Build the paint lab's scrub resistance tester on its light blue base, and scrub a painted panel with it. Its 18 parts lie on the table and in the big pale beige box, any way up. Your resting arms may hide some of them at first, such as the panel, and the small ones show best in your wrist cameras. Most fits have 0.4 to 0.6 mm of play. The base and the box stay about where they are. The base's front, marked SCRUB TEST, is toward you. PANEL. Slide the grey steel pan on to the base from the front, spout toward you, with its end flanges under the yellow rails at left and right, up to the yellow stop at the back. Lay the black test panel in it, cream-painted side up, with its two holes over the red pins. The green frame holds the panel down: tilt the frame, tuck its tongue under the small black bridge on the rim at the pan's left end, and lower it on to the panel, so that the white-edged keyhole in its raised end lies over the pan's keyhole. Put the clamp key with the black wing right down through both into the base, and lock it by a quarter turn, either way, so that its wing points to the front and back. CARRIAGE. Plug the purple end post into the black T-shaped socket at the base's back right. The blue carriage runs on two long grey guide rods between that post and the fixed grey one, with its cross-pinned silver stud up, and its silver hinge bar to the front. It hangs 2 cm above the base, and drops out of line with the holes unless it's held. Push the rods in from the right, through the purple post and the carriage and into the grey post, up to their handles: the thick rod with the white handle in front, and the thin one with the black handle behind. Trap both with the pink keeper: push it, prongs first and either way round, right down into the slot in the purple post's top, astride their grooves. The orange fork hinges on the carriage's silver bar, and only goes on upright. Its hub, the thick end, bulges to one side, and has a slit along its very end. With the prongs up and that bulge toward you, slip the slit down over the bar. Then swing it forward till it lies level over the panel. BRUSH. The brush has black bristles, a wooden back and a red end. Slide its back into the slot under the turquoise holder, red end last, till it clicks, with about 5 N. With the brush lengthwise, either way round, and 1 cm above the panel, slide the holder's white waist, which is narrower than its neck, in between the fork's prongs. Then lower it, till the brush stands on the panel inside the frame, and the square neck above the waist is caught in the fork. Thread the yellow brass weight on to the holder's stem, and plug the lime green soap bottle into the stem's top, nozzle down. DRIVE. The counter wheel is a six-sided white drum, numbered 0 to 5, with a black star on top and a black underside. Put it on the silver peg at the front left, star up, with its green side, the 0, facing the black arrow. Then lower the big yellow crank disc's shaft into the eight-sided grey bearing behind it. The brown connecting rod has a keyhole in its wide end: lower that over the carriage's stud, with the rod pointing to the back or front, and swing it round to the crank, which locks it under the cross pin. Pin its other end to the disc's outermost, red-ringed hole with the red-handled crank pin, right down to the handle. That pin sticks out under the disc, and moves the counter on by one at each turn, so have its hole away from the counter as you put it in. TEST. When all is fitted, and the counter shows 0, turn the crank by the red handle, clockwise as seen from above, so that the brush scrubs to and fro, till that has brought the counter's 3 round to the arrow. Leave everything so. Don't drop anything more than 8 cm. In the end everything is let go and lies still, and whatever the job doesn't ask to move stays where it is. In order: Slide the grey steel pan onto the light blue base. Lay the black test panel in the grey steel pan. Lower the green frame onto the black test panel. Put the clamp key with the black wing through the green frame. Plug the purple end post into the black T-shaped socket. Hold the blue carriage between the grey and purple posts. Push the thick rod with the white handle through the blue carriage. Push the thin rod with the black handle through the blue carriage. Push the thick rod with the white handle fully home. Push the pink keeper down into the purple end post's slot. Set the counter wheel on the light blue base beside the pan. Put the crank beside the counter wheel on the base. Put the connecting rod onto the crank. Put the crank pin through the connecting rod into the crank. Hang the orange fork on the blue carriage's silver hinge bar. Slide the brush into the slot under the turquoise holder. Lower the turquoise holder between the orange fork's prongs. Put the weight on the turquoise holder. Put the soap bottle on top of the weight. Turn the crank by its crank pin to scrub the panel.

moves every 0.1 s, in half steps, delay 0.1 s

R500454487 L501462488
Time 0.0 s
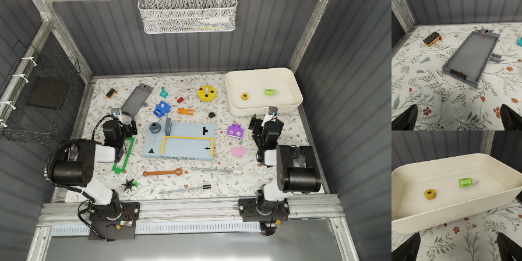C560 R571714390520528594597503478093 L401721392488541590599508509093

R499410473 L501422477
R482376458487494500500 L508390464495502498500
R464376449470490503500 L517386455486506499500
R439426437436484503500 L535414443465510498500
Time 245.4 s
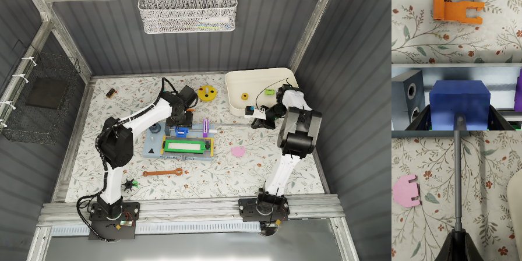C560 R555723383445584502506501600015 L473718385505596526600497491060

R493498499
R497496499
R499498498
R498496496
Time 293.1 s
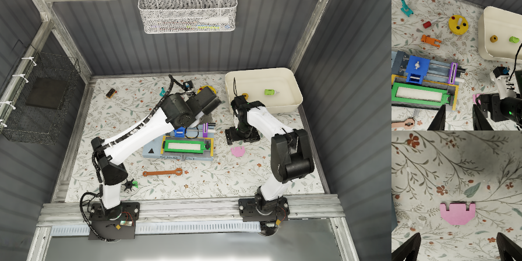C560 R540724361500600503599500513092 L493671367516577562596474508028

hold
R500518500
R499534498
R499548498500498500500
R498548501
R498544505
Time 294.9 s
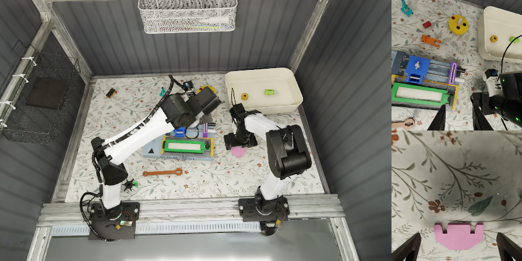C560 R540736361499600505599500513092 L493671367516577562596474508028

R502512495
R502512495495498498500
R502510495
R501506497
hold
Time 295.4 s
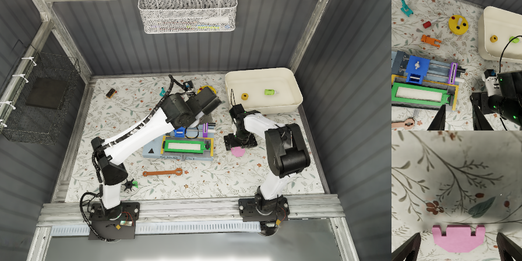C560 R540737361499600503599500513092 L493671367516577562596474508028

hold
hold
R500504500
R500506500
R500510500
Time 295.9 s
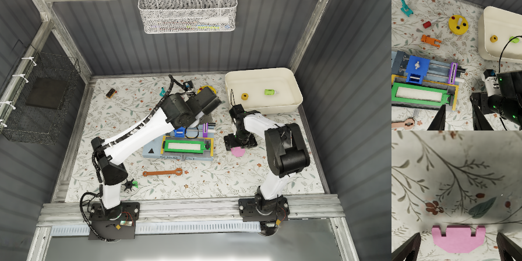C560 R540738361500600503599500514092 L493671367516577562596474508028

R500510500
R501510502
R499508503
R499508503
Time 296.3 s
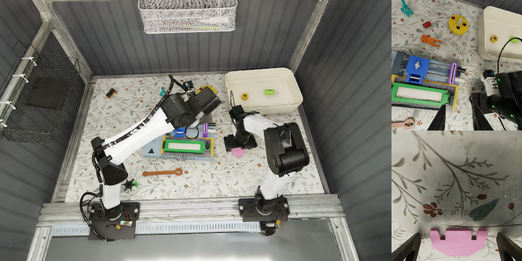C560 R540739360500600502599500514092 L493671367516577562596474508028

R500500500
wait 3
R499500503500500500492
R499500503500500500492
R498500501500500500460
R498500501500500500460
R500500500500500500460
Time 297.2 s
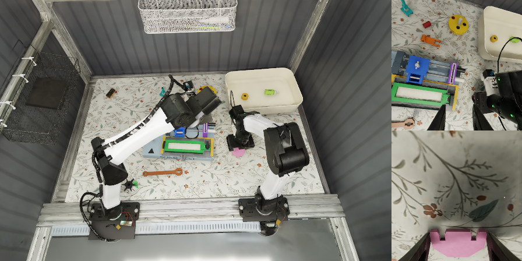C560 R540739361500600503599500514063 L493671367516577562596474508028

R500500500500500500460
R500500500500500500460
R500500500500500500460
hold
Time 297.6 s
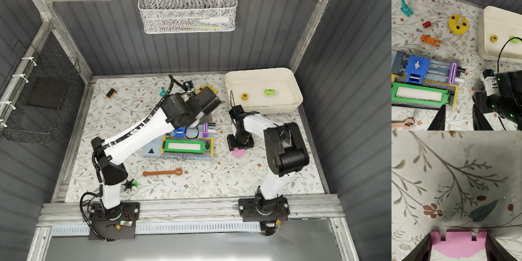C560 R540739361500600503599500514063 L493671367516577562596474508028

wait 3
R500488500 L501500497500500500514
R500476500 L503500496500502500514
R482446500497518515490 L503500496500502500508
R466416504493536529490
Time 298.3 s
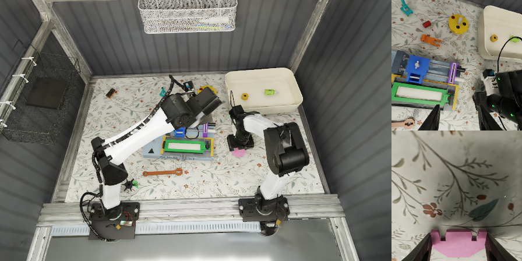C560 R540739360500600502599500514063 L493671366516577562596474507041

R443402512489560547490
R431402512484574559490
R426410506472584567490
R420412504463586572490
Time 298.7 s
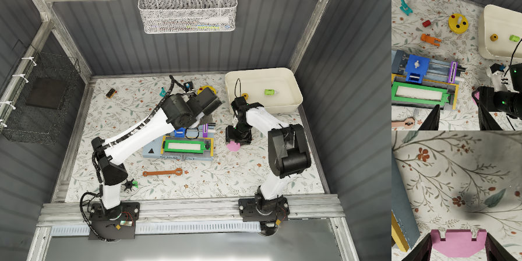C560 R533728363480598499598519489063 L493671366516577562596474507041

R420406511461582571490
R422402519460576569490
R425402522454570567490
R429404524450566568490
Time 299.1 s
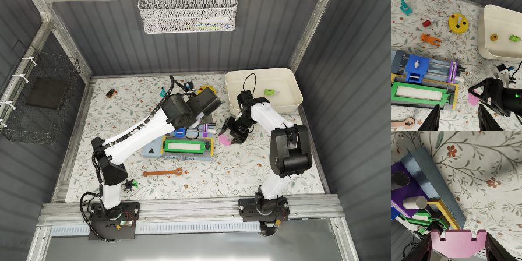C560 R521717365447585497572543446063 L493671366516577562596474507041

R432406525443560567490
R433406527439556569490
R433402531436548568490
R434396533435544569490
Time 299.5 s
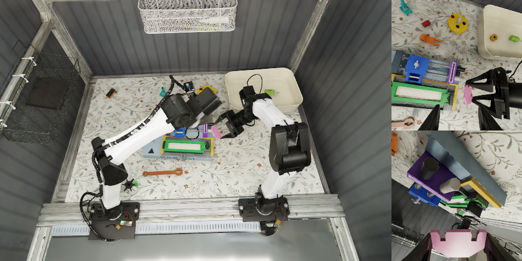C560 R512708367427568495544542421063 L494671366516577562596474507041

R437400536436534563490
R441406534439526560490
R452422528449516550490
R458434520458510540490
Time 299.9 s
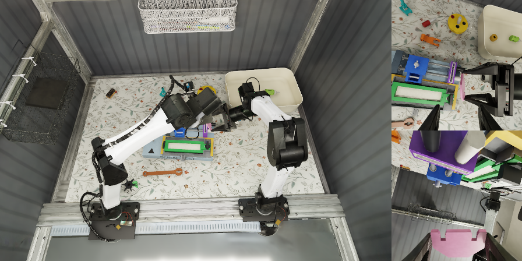C560 R504699372411545493519523405063 L494671366516577562596474507041

R469446510471504531490
R477454508481502524490
R487462505491500516490
R491468505495500512490
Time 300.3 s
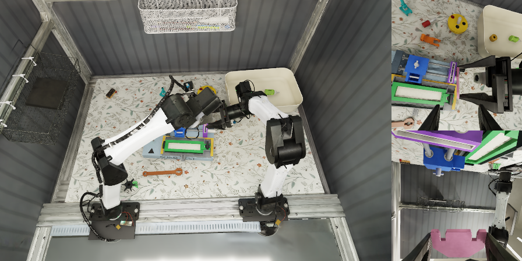C560 R500695373406533490514510402063 L493671366516577562596474507041

R493472504497500511490
R495474503498500510490
R495474503500498509490
R496474502500498509490
